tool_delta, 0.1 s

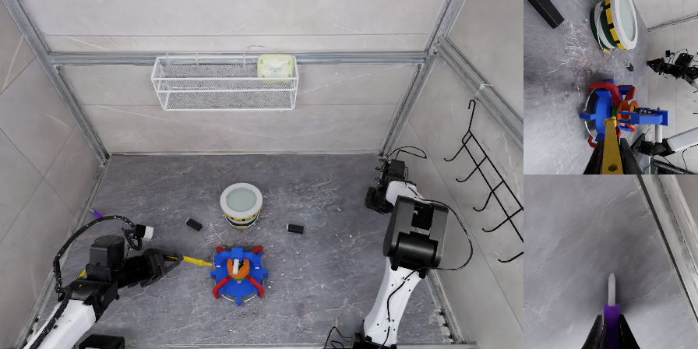R 406 857 597, 16 90 40, 93 0 -36, 12. L -225 753 346, 72 49 49, 55 -84 2, 10. Camera 885, 0 76 65, 100 0 0

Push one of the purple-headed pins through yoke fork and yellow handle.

R509479465503509500488 L500500500500500500490
